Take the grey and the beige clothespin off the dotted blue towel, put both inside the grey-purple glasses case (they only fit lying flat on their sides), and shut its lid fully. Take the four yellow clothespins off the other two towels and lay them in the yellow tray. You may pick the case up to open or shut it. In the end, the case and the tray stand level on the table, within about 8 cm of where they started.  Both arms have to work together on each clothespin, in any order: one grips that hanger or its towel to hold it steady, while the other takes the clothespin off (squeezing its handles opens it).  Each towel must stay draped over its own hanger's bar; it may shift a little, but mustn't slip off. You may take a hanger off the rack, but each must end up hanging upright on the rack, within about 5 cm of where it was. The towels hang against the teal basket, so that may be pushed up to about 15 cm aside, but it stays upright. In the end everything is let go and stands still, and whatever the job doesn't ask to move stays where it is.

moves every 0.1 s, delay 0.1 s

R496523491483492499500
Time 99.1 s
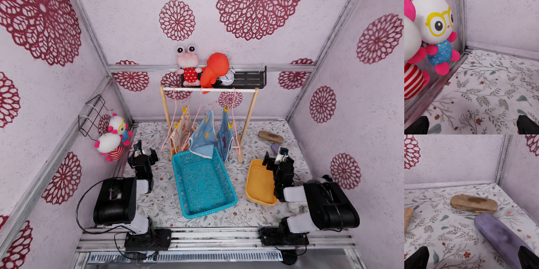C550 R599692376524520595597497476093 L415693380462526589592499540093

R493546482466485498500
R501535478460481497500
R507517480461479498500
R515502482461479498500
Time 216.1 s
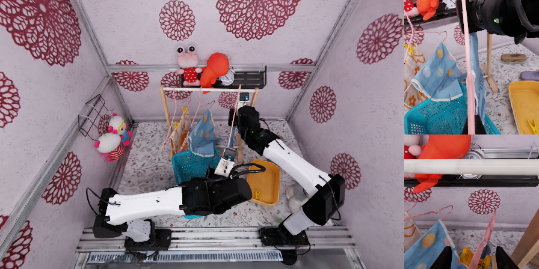C550 R538630398495522598600503504046 L519635330524532592595511471003

R503499500500500499495
R506500500500500497495
R505500500500500497492
R504500499500500498492
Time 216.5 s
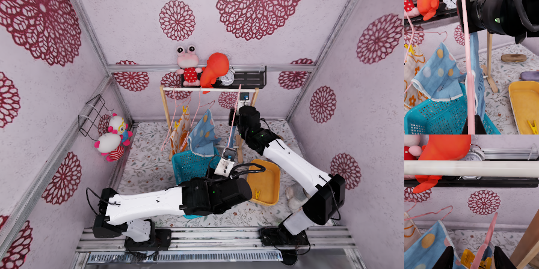C550 R538630398495521598600503505041 L519635330524532592595511471003

R504500498499501499492
R503500497499501499493
R502500497499500499495
R502500497
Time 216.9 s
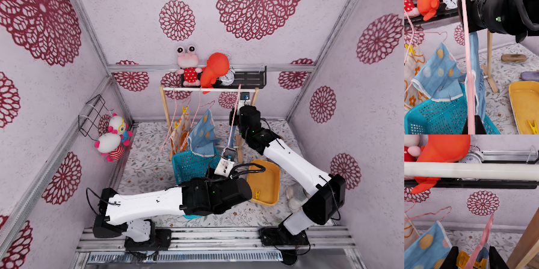C550 R539629398495521598600502505031 L519635330524532592595511472003

R502501497
R502500497
R502500497
R502500497
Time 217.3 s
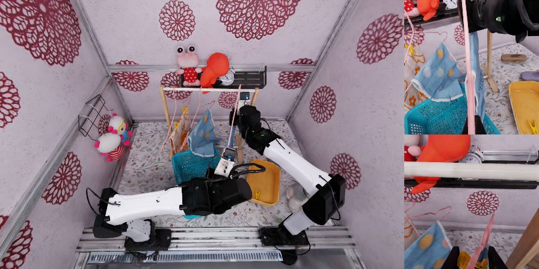C550 R539629398495521598600501505030 L519635330524532592595511472003

R503500496499501500495
R503500496500501500495
R503500496500500500492
R503500495500500500492
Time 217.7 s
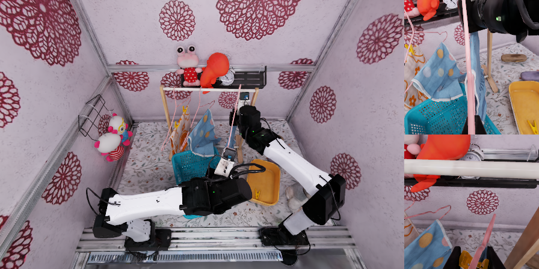C550 R539630398495522597600501505026 L519635330524532592595511472003

R503500495500500500492
R502500496500501500492
R502501497500501500492
R502501497500501500492
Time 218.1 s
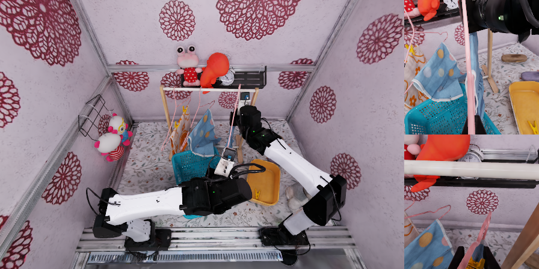C550 R539629398495522597600501505020 L519635330523532592595511472003

R502501497500500500495
R501501498500501500495
R500502499500500500506
hold
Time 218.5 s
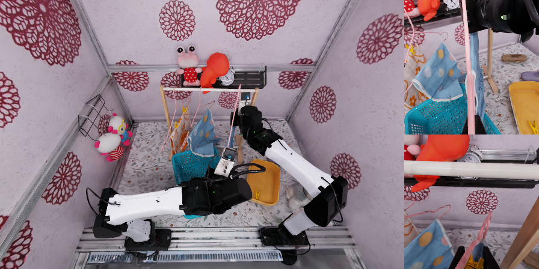C550 R540629397495522597600501505019 L519635330523532592595511472003

R501502501
hold
hold
hold
hold
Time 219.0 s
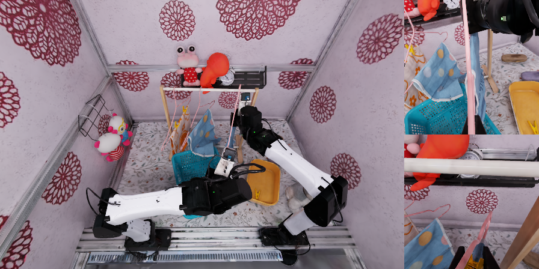C550 R540630397495522597600501505019 L519635330524532592595511472003

hold
hold
R497500499500495499500 L505499499495500487498
R493500498499490498500 L510497498491500474498
R496498498499489498500 L509497498489500464498
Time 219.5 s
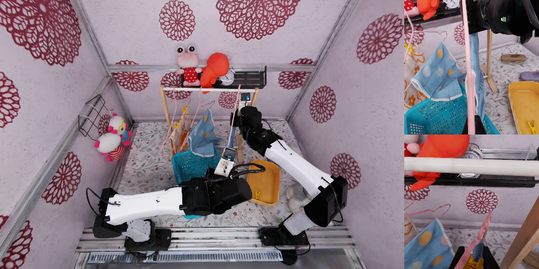C550 R540630397495522597600500506019 L520635330525533591596507472003

R499495498499489498500 L505496498487501459498
R499493497499492498500 L499497499488501461498
R498492496498493498500 L498495500489500465498
R496489496498495498500 L500497500492500473498
